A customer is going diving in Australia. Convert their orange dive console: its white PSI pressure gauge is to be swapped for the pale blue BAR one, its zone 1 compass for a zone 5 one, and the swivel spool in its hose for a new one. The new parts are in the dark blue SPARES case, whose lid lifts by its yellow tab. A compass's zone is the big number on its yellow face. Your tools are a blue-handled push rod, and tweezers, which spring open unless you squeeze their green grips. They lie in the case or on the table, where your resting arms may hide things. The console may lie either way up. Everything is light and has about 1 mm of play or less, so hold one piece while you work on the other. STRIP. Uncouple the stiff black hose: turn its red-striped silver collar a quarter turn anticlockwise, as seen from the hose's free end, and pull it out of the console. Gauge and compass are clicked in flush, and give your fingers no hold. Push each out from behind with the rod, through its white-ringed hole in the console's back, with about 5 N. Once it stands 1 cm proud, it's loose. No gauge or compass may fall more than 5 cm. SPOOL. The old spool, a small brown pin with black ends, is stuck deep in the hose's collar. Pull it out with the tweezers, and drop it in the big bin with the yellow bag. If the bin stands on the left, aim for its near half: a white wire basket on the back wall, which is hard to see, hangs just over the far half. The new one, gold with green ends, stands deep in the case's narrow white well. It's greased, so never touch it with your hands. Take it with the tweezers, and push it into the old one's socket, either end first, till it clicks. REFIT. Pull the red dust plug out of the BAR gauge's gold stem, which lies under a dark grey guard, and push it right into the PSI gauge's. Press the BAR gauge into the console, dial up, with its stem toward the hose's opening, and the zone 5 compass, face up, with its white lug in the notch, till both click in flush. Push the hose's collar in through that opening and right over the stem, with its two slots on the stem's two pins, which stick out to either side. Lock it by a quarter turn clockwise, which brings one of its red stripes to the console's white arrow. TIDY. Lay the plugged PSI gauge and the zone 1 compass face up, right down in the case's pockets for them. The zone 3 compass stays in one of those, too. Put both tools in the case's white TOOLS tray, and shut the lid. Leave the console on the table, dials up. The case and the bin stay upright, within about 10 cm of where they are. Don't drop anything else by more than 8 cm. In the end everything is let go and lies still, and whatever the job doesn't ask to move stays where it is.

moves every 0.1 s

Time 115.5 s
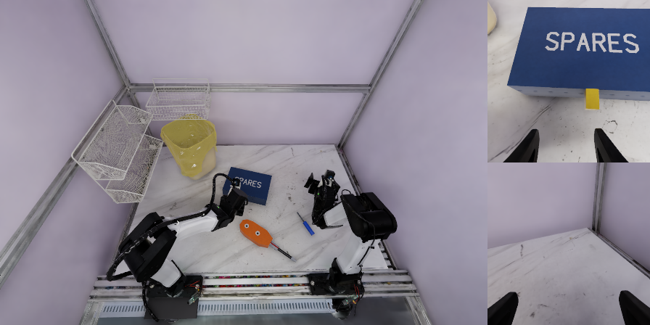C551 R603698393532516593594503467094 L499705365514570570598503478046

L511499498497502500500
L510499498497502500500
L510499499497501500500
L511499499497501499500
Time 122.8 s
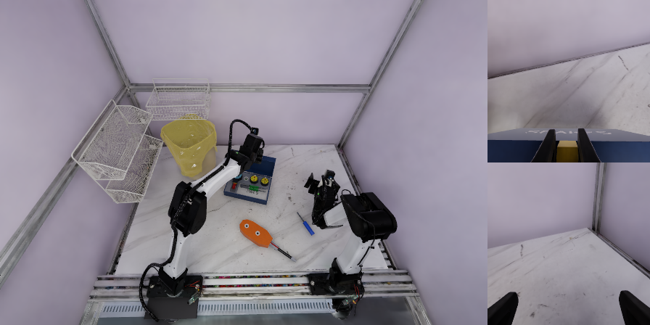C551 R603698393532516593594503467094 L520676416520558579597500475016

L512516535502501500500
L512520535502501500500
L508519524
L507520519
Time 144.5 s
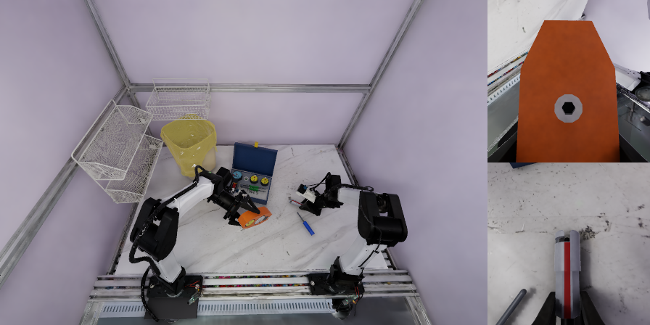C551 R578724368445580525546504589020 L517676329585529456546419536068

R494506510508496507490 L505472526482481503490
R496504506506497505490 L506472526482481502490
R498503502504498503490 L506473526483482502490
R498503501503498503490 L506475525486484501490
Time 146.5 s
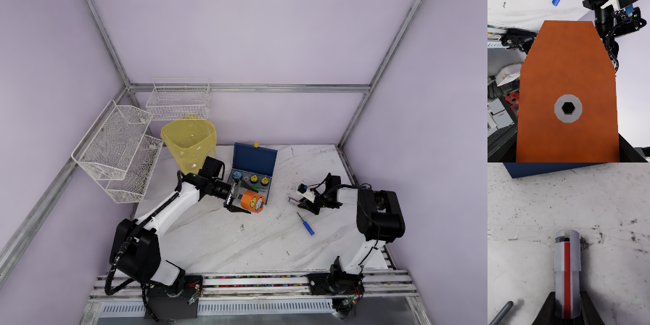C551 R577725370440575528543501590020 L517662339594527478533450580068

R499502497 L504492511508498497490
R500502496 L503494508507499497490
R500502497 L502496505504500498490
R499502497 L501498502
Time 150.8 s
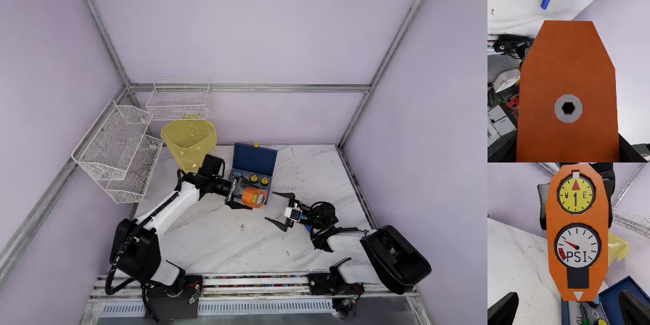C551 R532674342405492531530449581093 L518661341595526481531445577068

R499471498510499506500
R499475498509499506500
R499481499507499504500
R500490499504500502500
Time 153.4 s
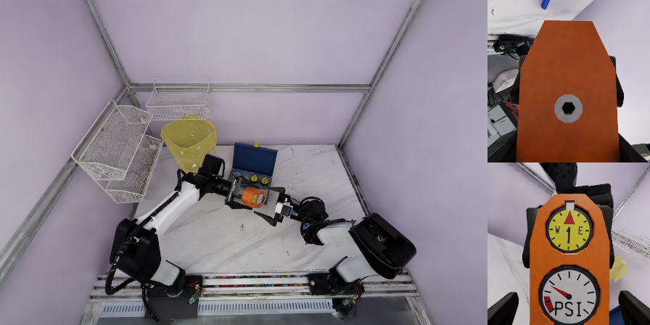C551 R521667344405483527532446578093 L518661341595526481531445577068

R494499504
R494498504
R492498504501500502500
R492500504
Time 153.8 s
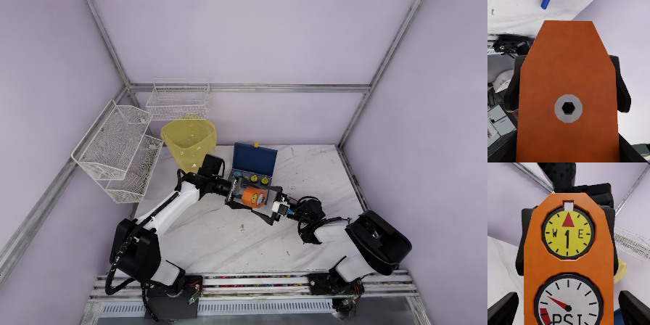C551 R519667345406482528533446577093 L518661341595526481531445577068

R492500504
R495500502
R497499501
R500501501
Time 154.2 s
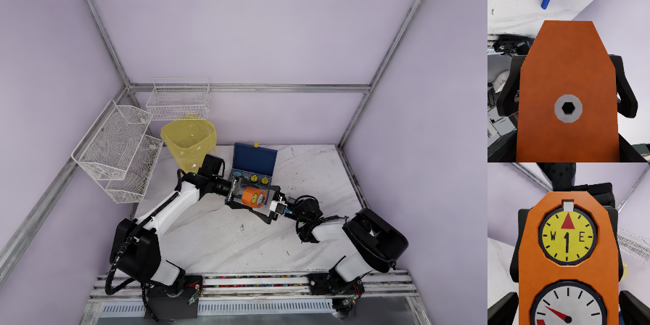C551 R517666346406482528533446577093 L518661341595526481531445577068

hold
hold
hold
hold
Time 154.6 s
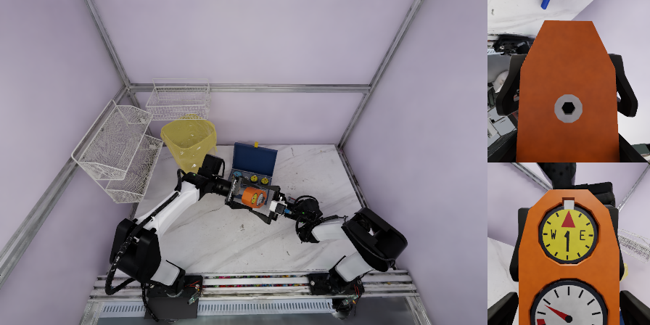C551 R517667346406482528533446577093 L518661341595526481531445577068

R500500500500500501460
R500500500500500501460
R500500500500500501460
R500500499500499501460
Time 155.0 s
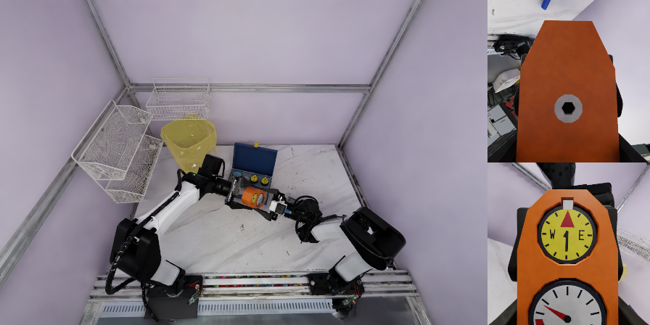C551 R517667346406481528534446577068 L518661341594527481531445577068

R500500499500500501460
R500499499500500500460
hold
hold
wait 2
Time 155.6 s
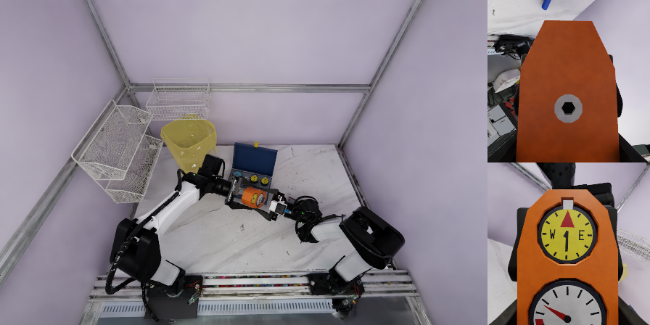C551 R517667346406481528534446577068 L518661341594527481531445578068

L500499500501500499526
L500499500501500499526
L500499500501500500523
R502495499 L499505501499498503500
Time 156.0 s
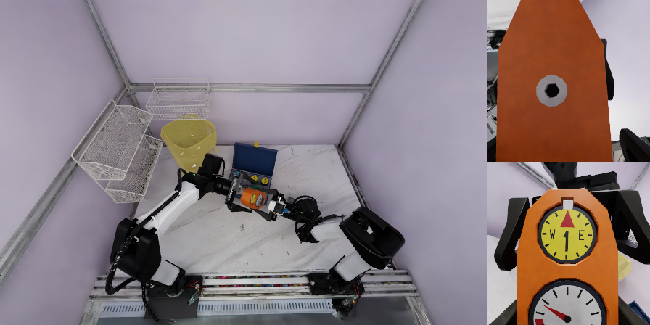C551 R517669346405484528532448579068 L518659341595523479531442575092

R502492498503500503490 L499507501499498504500
R502492498503500503490 L498509501498498504500
R502491498503500503490 L498508501498498504500
R502492499503500503490 L499508501499498504500
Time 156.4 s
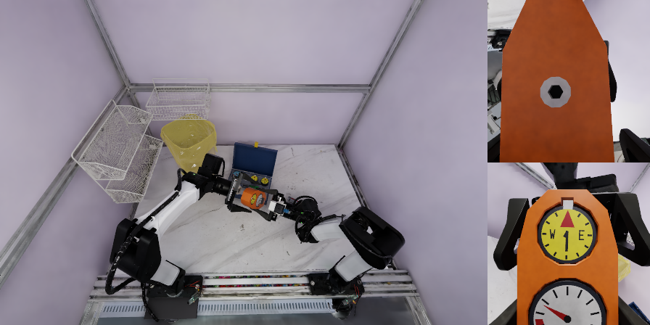C551 R517668346406483528533447578068 L518659341595524479531444576092

R511496496502500502490 L490504504500498503500
R520500494 L481500506
R527504492 L473496507
R529504492 L470495506
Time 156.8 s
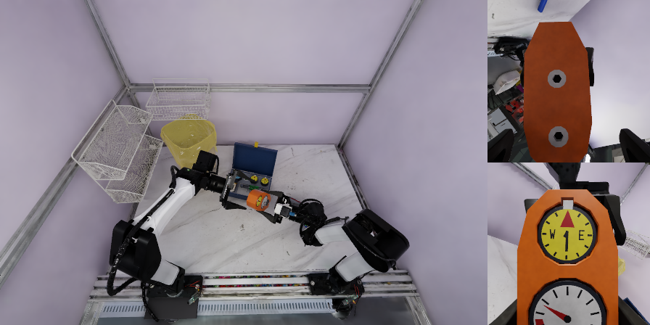C551 R523669345406482530535447577068 L512657344595527484529441576092

R517508493494503499490 L474509500502503506500
R505512492489507498490 L478521496504506511500
R497515495484511496490 L481530492507507516500
R494525502479515494490 L480535494510506519500
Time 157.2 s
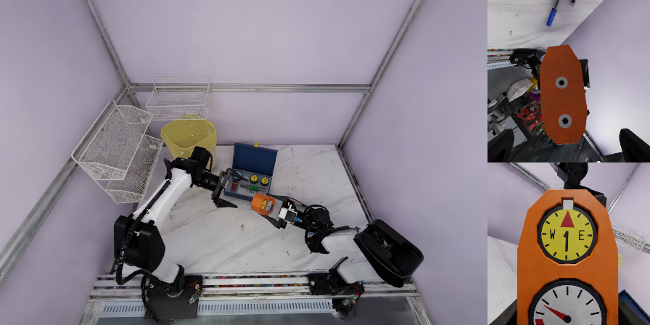C551 R525668340408482535539450578068 L505659344591537483537438569092

R496536510474519491490 L478537496512506521500
R498543513472521490490 L476537499513505521500
R500545513471522489490 L476536501513505522500
R501543512472522489490 L476536502513505522500
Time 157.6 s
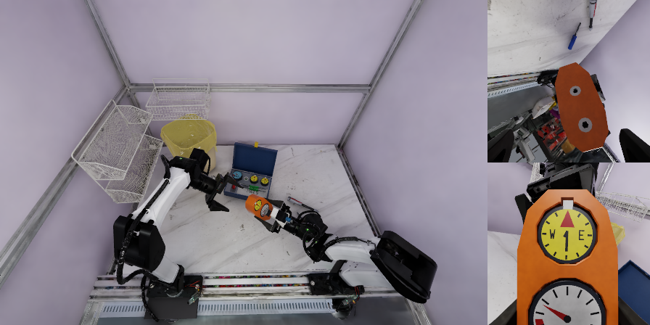C551 R523676339414498551548465580068 L499668344582556486552438558092

R501539511473522490490 L476535502514505522500
R501535510475522491490 L475535501515505522500
R499529510476522492490 L474535500515504523500
R498521510478522493490 L474534500516504523500
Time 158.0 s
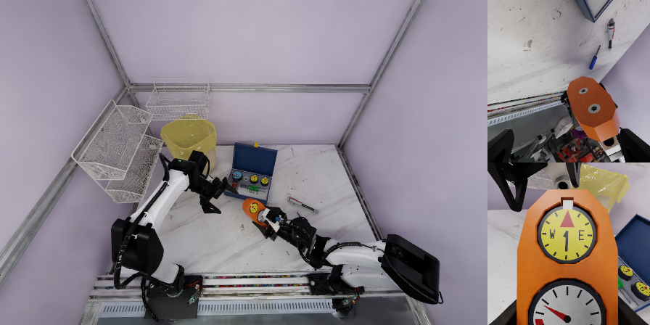C551 R522688339426522563559478577068 L492676344568573493567442547092

R498517510479522495490 L475533503516505522500
R498517508479522495490 L475533504516505522500
R499521507478522494490 L476533505517505522500
R499525505477522493490 L476533505517505523500
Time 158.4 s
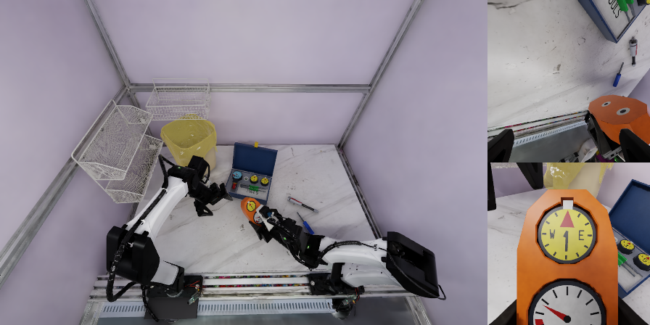C551 R520692340439537570572489568068 L485684344552585502579451535092

R500528504477521492490 L476531506518505522500
R501529502478521492490 L475530508518504522500
R502529501478521491490 L474530509518504522500
R502528500478521491490 L475529510519504523500
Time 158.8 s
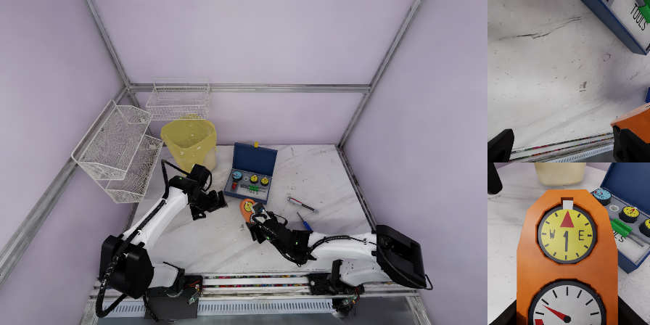C551 R518699340454556569583498556068 L479692344535593513590463524092

R503527500478521491490 L482521511514503517500
R505528499478521490490 L488513511510502511500
R507529497478521489490 L493506511506500506500
R508530495478521488490 L495506506504500504500
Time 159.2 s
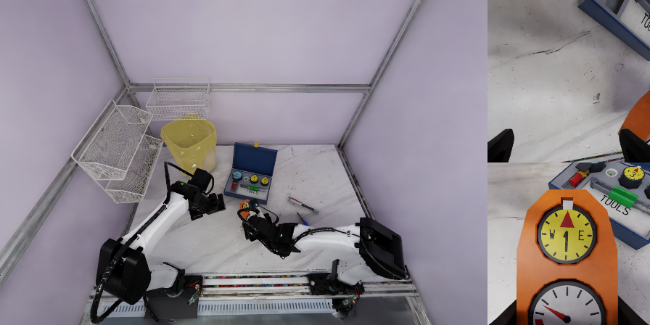C551 R516705340469571563592504540068 L476695345527594520593469519092

R509531493477520488490 L496507503502500503500
R509531491476519488490 L497507502501500503500
R510532489476518487490 L498505501
R512532489477517487490 L499503501
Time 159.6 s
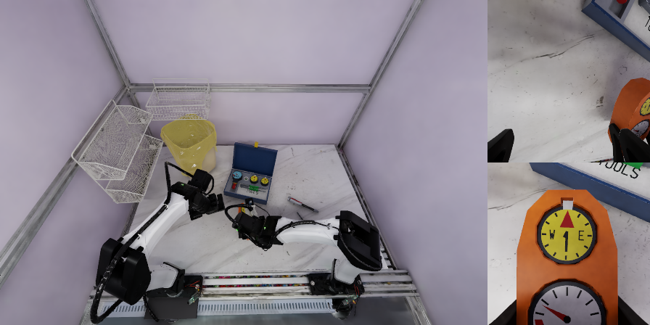C551 R512712339482583552597506523068 L475696346525594522594471519092

R515531490481514488490 L499503501
R519529491485510489490 L500502500
R520526493489507489490
R518519494492505490490
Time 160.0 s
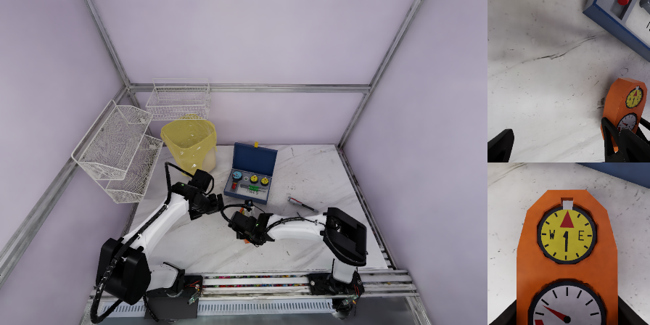C551 R513718338489589544599506514068 L475696346524594522594471519092

R516517495494503491490
R515516496495502491490
R515517497495502491490
R515520497496502491490
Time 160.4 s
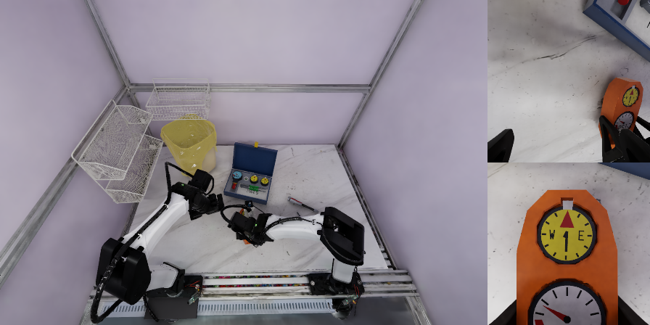C551 R513720338489590543599506513068 L475696346524594522594472519092

R516521497496502491490
R516519497496501491490
R518517496496501490490
R520517495495501489490
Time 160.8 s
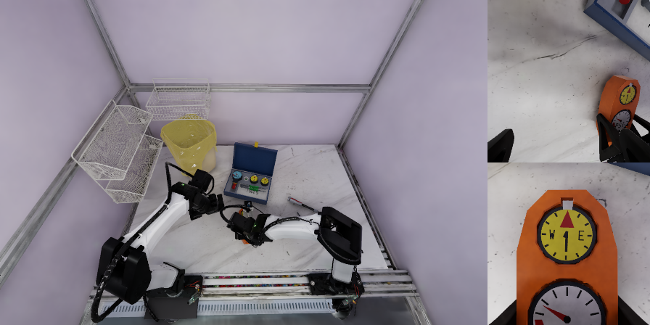C551 R511721338488589544599507513068 L475696346524595522594472519092

R521517495495501489490
R521516495495501489490
R521516495495501489490
R520514494496501490490
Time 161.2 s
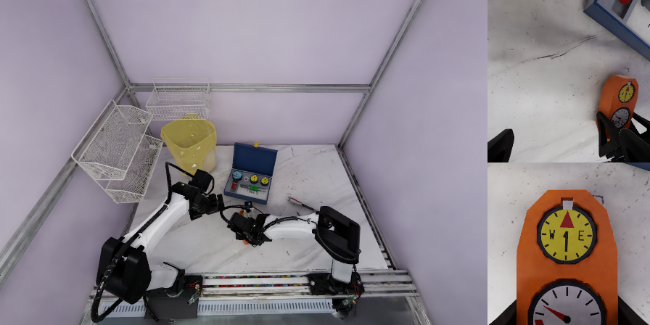C551 R513723338491590542599504512068 L475696346524595522594472519092

R517510494496500491490
R512505495497500494490
R510504496498500495490
R510504496498500495490
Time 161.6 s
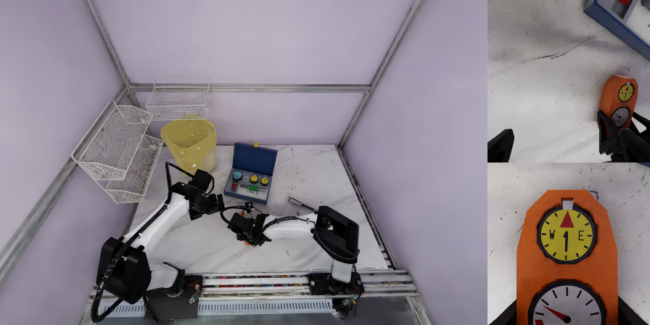C551 R514724338493591542599502512068 L475696346524595522594472519092

R509503496498500496490
R507503496498500497490
R505503496498500498490
R504503496
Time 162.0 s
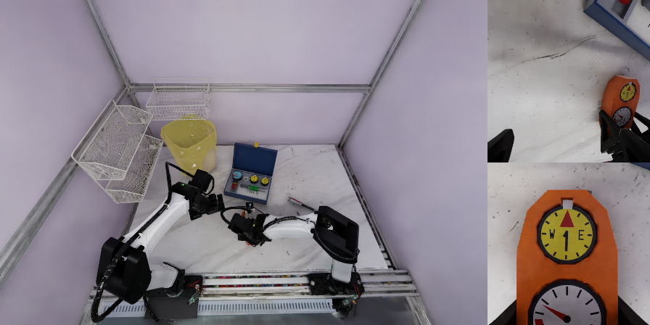C551 R515724338495591542599500512068 L475696346524595522594472519092

R503503496
R503503497
R503503497
R503503497
R502503497
R503502497
R502502497
R503502497
R503502498
R503502498
R503502498
R503502498
R502502498
R502502498
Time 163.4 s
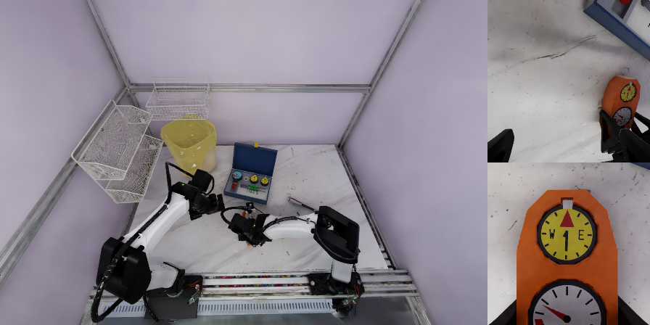C551 R516724338495591542599499512068 L475696346524595522594472519092

R501502499
R501502499
R501502499
R501502499
R501502499
R501502499
R501502499
R501501499
R501501499
R501501499499500499526
R501501499499500499526
R500500500500500499524
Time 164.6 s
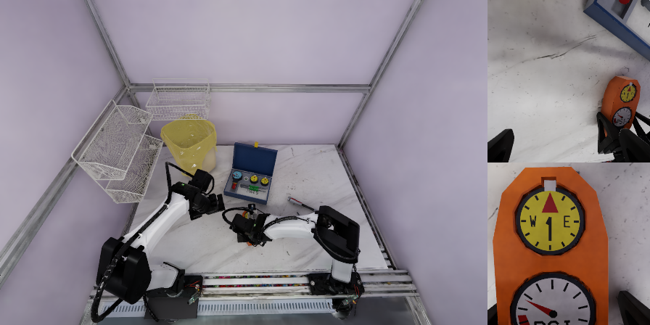C551 R519725336498593536600498509092 L475696346524595522594472519092

R500500500500500500500
R500500500500500500500
hold
hold
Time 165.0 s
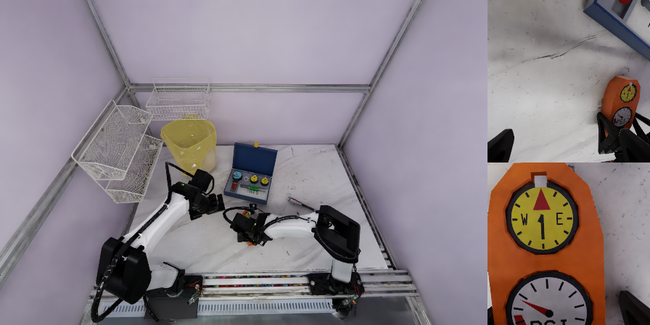C551 R519725335498594535600499507093 L475696346524595522594472519092

R499499502502498499500
R498499502502498499500
R496484503502498499460
R494470504503497499460
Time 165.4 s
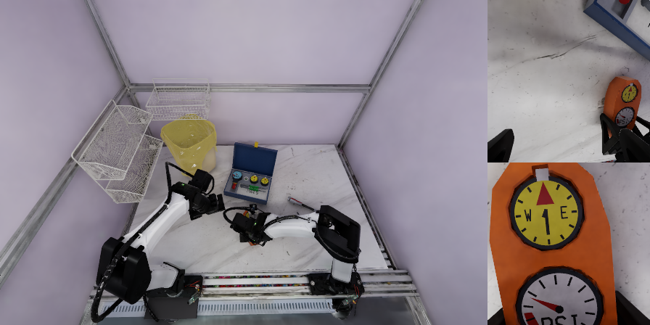C551 R520725334500595532600498507073 L475696346524595522594472519092

R494470505504497499460
R489458510506497502466
R485447515509497505466
R496446518512494508466
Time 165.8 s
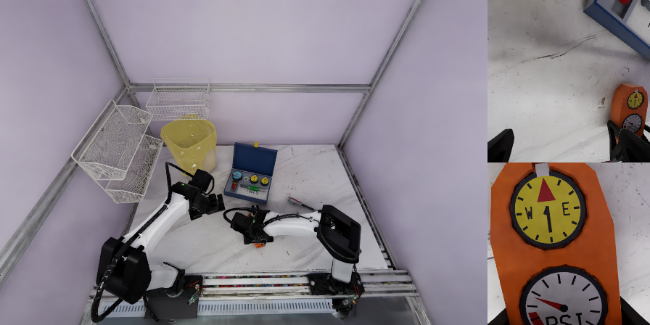C551 R525722330509597524599489508070 L475696346524595522594472519092

R504447524516491512490
R504453527518491513490
R508463528520490512490 L513504497502500503500
R507470529521488512490 L525509494504501506500
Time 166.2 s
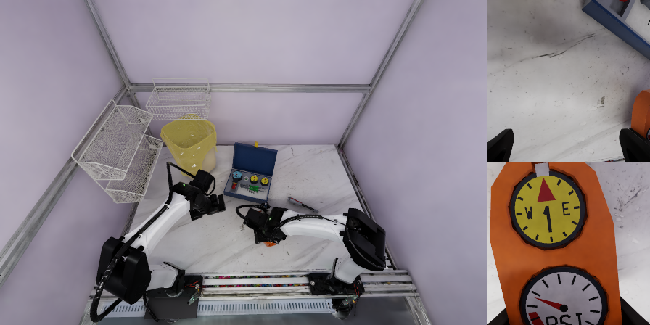C551 R536717329506597525599491512070 L478697345523595522595473517092

R512472529522487513490 L535513492506500508500
R499469532522489514490 L522513498505497507500
R495467535523488515490 L518516500506494508500
R497468536524487515490 L519517500507494509500
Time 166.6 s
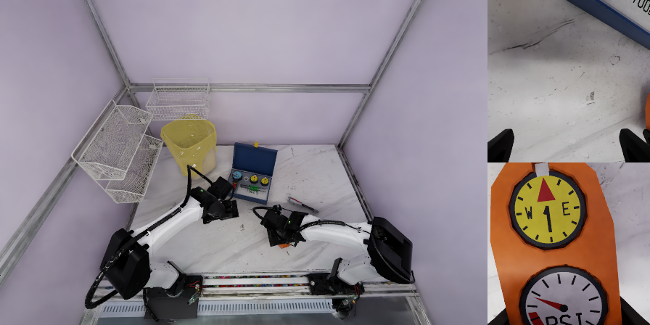C551 R549717328503596527598492519070 L489699342518595525597479512092

R506469535524487515490 L527518497508495511500
R500468536523489513490 L520515498507496508500
R498467537524488513490 L518512502508494508500
R500467538524487513490 L522508505510494508500
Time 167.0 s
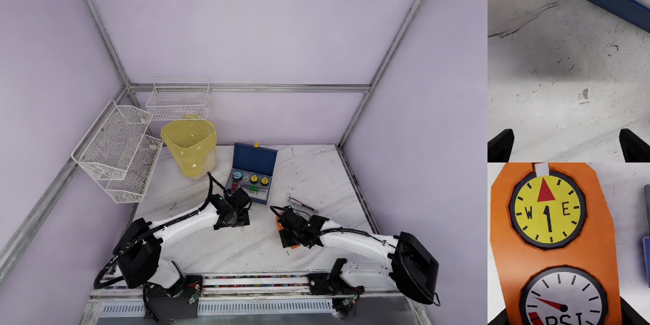C551 R560717328497596529597496525070 L498705339509596528599488509092

R509468537525486513490 L530510503511495509500
R502466538525489511490 L523507502509496507500
R502466539526487510490 L520507503510495507500
R506466540526485509490 L521507503510494508500
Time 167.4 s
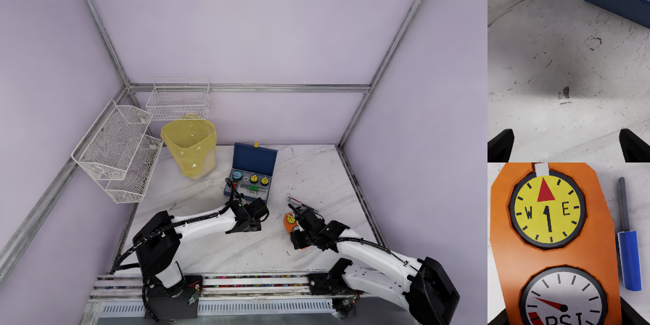C551 R569718328489594531595501531070 L508708337503594534600494508092

R517466540527485509490 L528510501511495510500
R509465540527487507490 L519509499509496508500
R507467540528485505490 L503504503507496506500
R505469539528484504490 L491499506505495504500
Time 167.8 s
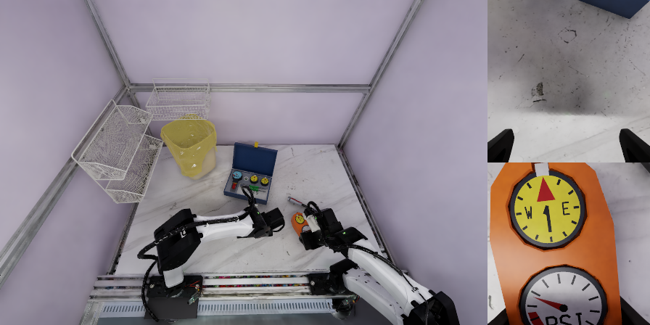C551 R578719328482592534594505534070 L517711335498592539600499507092

R510470540529486504490 L489497508504496504500
R509467542531486502490 L490498507503496504500
R501465543529486500490 L490499506503497504500
R496468542530488499490 L490500506503497504500
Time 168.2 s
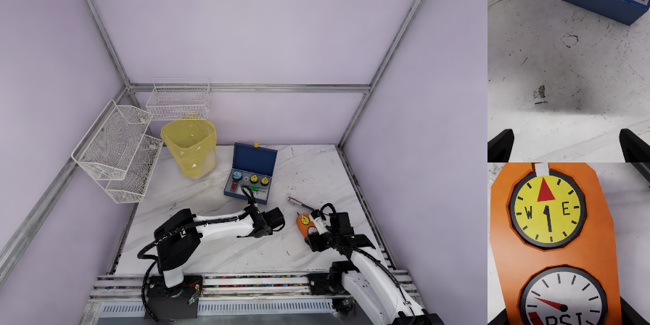C551 R583720328476589538592508538070 L517710336497591541600499509092

R495471543532490499490 L491501505502498503500
R497473544533493500490 L493502503501499502500
R498473544532495500490 L495502501
R499474542530496499490 L497503499
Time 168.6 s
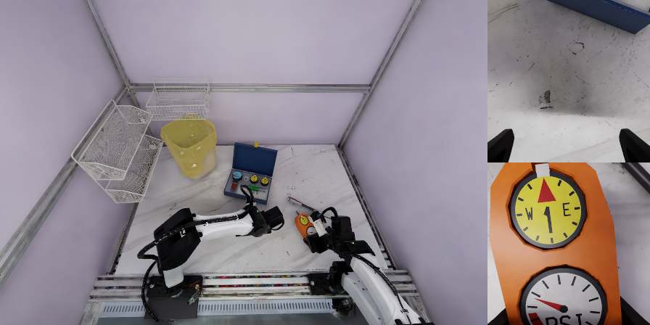C551 R582721330472584546590507542070 L515710337495590542599501511092

R499476539529496498490 L498503498
R500478536527496498490 L498503498
R501478533524497498490 L499502498
R501478530521498497490
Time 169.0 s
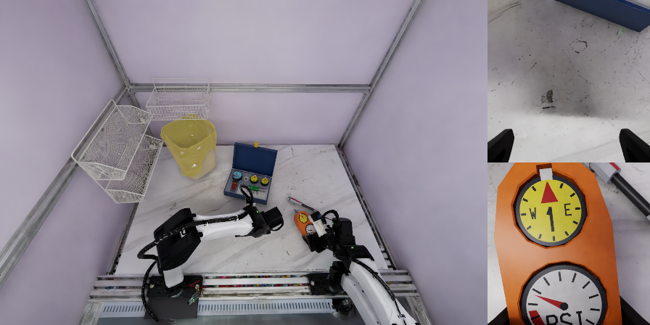C551 R582721333470579554590504544070 L514711337494591542599502511092

R501478527518498496490
R502478526517498496490
R503478526517499496490
R503478526517499496490
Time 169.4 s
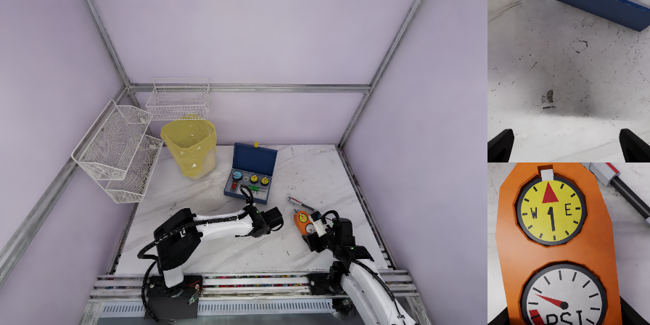C551 R582721333470578555590503544070 L514711337494591542599502511092

R502478525516499496490
R503479524515499496490
R503479524515500497490
R502479523514500498490
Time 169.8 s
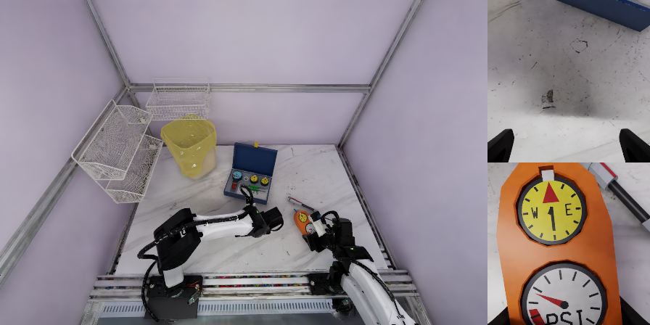C551 R582721334471577557589500545070 L514711337494591542599502511092

R501479522513500499490
R500480519512500500490
R499481516510500501490
R498484513508500501490
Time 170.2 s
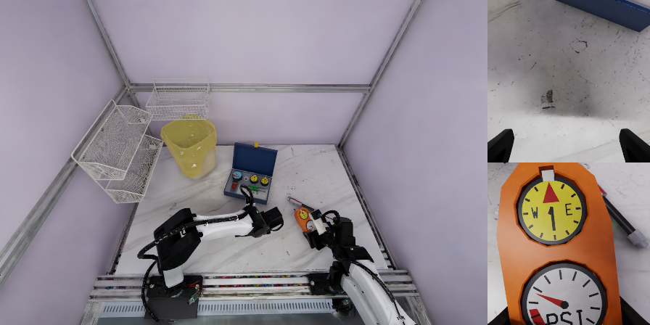C551 R583719337472573562589496545070 L515711337494590542599502511092

R498488510506500501490
R499491507504500501490
R499493505
R499495503
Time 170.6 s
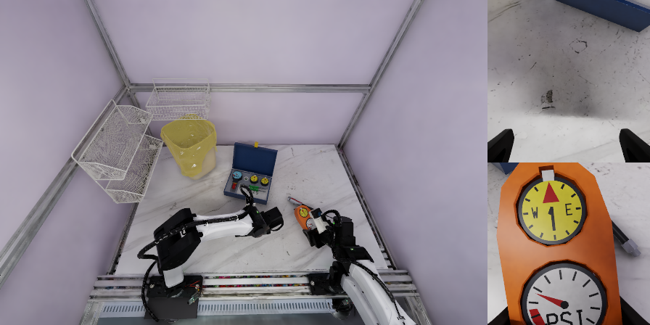C551 R582717339472571565589494545070 L515711337494590542599502511092

R499496502
R499496501
R499497501
hold
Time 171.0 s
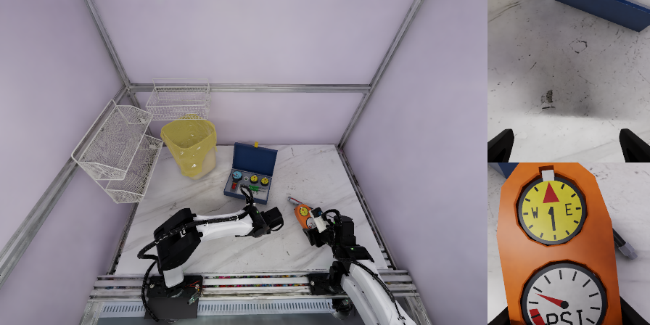C551 R582716339472570565589494545070 L515711337494590542599502511092

hold
hold
hold
R496490501495503499490 L485500503500501498500
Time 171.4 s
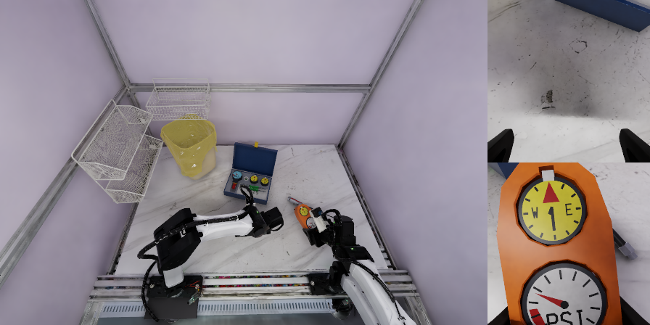C551 R582716339472571565589494545070 L514711337494590542599502510092

R493480503492507498490 L471500506499502496500
R492473505489511497490 L461499508499502495500
R489482502489515497490 L462494512499503492500
R486497495487518496490 L468495513500505491500
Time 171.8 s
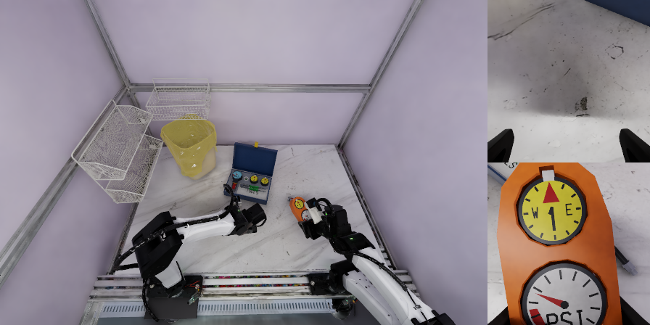C551 R574706342473574561590497544070 L500712338497591540599499511092

R484508490486518495490 L469497511500506491500
R483512489487519494490 L470498511500506492500
R481510492490521494490 L472498511500507492500
R478509494493521494490 L472498511500507492500
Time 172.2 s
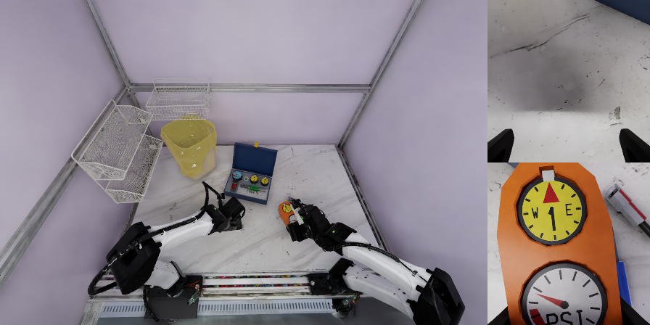C551 R561709337479585549592501538070 L486712341503592539599493509092

R489505498497518495490 L483497509500507493500
R491505499497518495490 L496497506500506494500
R488506498497518494490 L507496504501506496500
R479508497496517492490 L508497503501504496500
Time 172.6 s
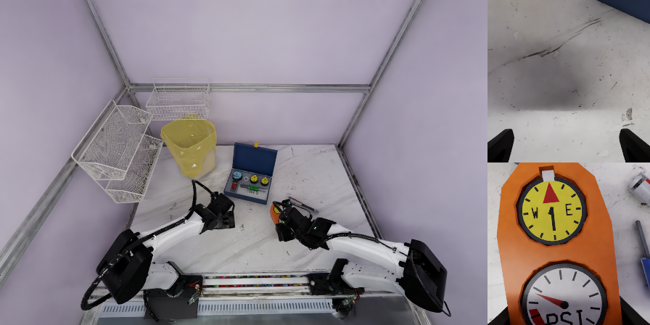C551 R550711335484588545596503528070 L482712342507592537599490506092

R487508496497513493490 L507497503501502497500
R491508497497514492490 L506497503501501497500
R492509496497514491490 L505497503502501497500
R485511495496514489490 L504497503
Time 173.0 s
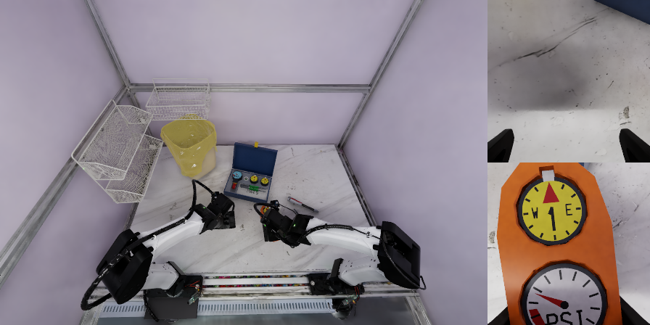C551 R537712334488591540598505520070 L483712342509592537599488504092

R494509495498510490490 L503498503
R502512496498510489490 L502499502
R508514497498510488490
R509516497498508487490
